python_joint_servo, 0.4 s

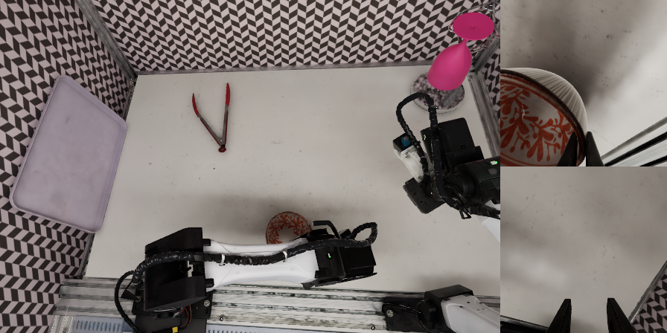R joints 15 68 64 -67 9 -20, 245 -268 176, 33 -7 -94, 50 -83 24, 29. L joints -79 110 79 -65 -18 -20, 114 -9 59, 27 16 -95, -82 -48 -31, 8. Camera -21 11 842, 43 13 -90, 5 -99 -12
right.servo_j([0.264, 1.193, 1.112, -1.176, 0.154, -0.341])
right.gripper.move(0.029)
left.servo_j([-1.383, 1.921, 1.386, -1.136, -0.314, -0.352])
left.gripper.move(0.008)

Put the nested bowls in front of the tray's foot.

right.gripper.move(0.030)
left.servo_j([-1.339, 1.844, 1.403, -1.225, -0.312, -0.308])
left.gripper.move(0.000)
